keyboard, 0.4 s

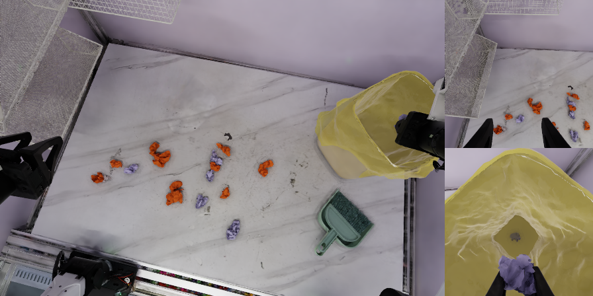R 402 496 180, 18 84 50, 95 -2 -31, 26. L -303 380 114, 13 59 79, 99 1 -16, 46. Camera 770, 0 97 26, 100 0 0

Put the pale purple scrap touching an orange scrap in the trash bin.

R> d6 f52 w20 k4 j2 x4
